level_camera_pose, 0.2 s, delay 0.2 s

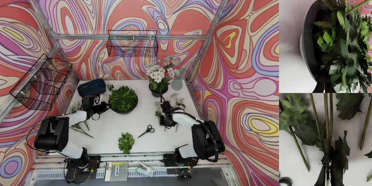R 206 831 385, 2 98 17, 99 0 -14, 5. L -222 767 504, 63 54 56, 67 -74 -4, 4. Camera 857, 1 77 64, 100 -1 0
R552708346502598517599500486005 L445692376563554556567426496004

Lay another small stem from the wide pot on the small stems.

R552708346503598517599499486023 L444697373561560552568427504003
